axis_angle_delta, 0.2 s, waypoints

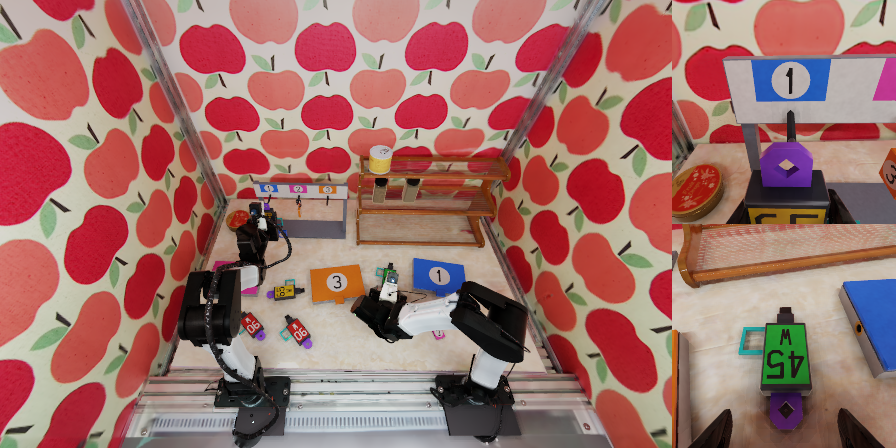R 281 -97 43, 84 -22 -50, -26 -97 0, 70. L 489 306 194, 99 -5 -10, -5 -100 1, 44. Camera -131 77 889, 64 0 -77, -1 -100 0

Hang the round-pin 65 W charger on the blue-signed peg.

right position: 0.0 0.0 0.0; gripper: 7.0
left position: 0.0 0.0 0.0; gripper: 0.0
